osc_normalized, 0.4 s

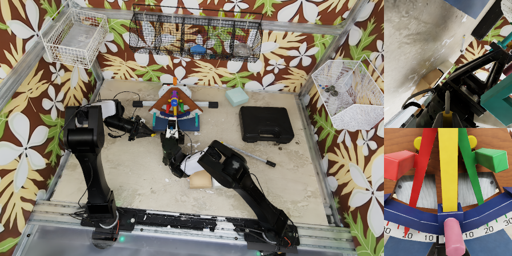R 403 104 95, 100 2 1, 2 -100 -2, 20. L 340 195 92, -2 -92 -39, 56 -33 76, 11. Camera -158 2 876, 57 2 -82, 8 -100 3

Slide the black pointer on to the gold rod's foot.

[0.002, -0.001, 0.003, 0.003, 0.000, 0.004, 0.65, 0.000, 0.000, 0.000, 0.000, 0.000, 0.000, 1.00]
